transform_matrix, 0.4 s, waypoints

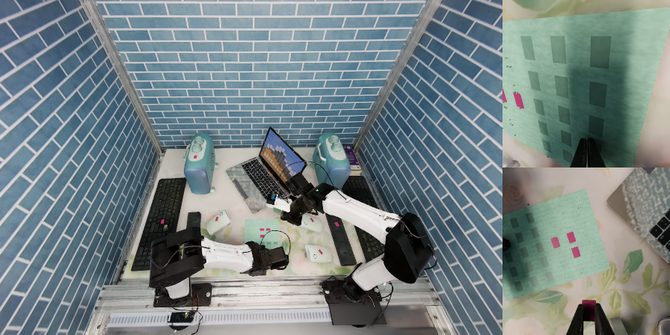R 251 -76 117, 13 38 -91, 95 -31 1, 11. L 130 33 15, 42 -6 -91, -91 -1 -42, 0. Camera -129 64 884, 64 -1 -77, -2 -100 0
right matrix: 0.282 0.951 0.130 0.251 0.870 -0.310 0.382 -0.076 0.404 0.005 -0.915 0.117; gripper: 0.011
left matrix: -0.018 -0.909 0.417 0.130 -0.998 -0.008 -0.059 0.033 0.057 -0.417 -0.907 0.015; gripper: 0.000

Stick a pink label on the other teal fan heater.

right matrix: 0.458 0.856 0.239 0.286 0.771 -0.516 0.373 -0.128 0.443 0.013 -0.896 0.167; gripper: 0.000
left matrix: -0.016 -0.922 0.388 0.126 -0.998 -0.006 -0.055 0.033 0.053 -0.388 -0.920 0.009
